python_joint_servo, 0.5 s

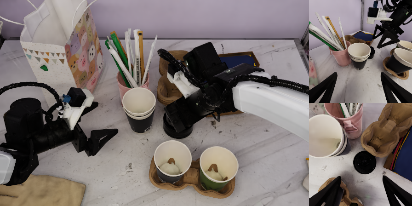R joints 29 92 65 -34 -5 -5, 332 -97 120, 38 31 -87, 60 -80 -2, 93. L joints -16 81 19 41 36 12, 299 108 133, 56 -78 -27, -81 -59 2, 92. Camera -104 -30 722, 61 2 -79, 2 -100 -1
right.servo_j([0.505, 1.614, 1.140, -0.594, -0.083, -0.093])
right.gripper.move(0.093)
left.servo_j([-0.283, 1.407, 0.335, 0.712, 0.629, 0.206])
left.gripper.move(0.092)

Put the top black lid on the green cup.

right.servo_j([0.502, 1.624, 1.140, -0.584, -0.054, -0.082])
left.gripper.move(0.093)
